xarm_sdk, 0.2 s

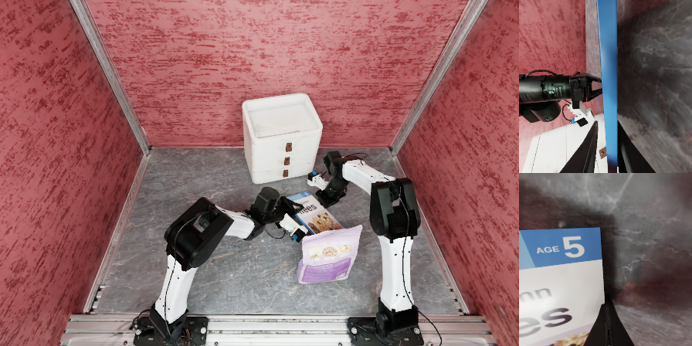R 423 -195 14, -2 17 -99, 55 -82 -15, 0. L 371 -88 73, 41 -82 -41, -20 36 -91, 25. Camera -123 60 879, 64 -1 -77, 0 -100 1
right.set_servo_cartesian([423.3, -195.0, 13.7, -171.2, -4.3, 33.5])
right.set_gripper_position(0)
left.set_servo_cartesian([371.2, -87.7, 73.0, -114.2, -1.2, -152.9])
left.set_gripper_position(235)

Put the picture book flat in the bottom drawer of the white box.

right.set_servo_cartesian([427.7, -199.3, 14.8, -172.8, -4.7, 33.6])
left.set_servo_cartesian([370.6, -82.7, 71.7, -118.1, 0.2, -152.8])
left.set_gripper_position(151)
